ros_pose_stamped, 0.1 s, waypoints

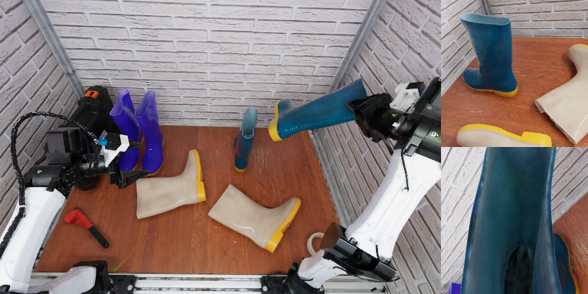R 337 -402 494, 89 17 -42, -25 -60 -76, 37. L 275 167 343, 40 -88 -27, -92 -36 -18, 90. Camera -111 -42 868, 64 -3 -77, 0 -100 4
right_pose: {position: {x: 0.3368, y: -0.4024, z: 0.4937}, orientation: {x: -0.777, y: 0.329, z: -0.446, w: 0.299}}
right_gripper: {position: 0.0370}
left_pose: {position: {x: 0.2749, y: 0.1667, z: 0.3428}, orientation: {x: 0.625, y: -0.492, z: 0.537, w: 0.280}}
left_gripper: {position: 0.0895}

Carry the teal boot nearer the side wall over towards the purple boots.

right_pose: {position: {x: 0.3070, y: -0.3553, z: 0.5420}, orientation: {x: -0.754, y: 0.277, z: -0.471, w: 0.365}}
right_gripper: {position: 0.0000}
left_pose: {position: {x: 0.2451, y: 0.1587, z: 0.3389}, orientation: {x: 0.628, y: -0.502, z: 0.494, w: 0.332}}
left_gripper: {position: 0.0903}
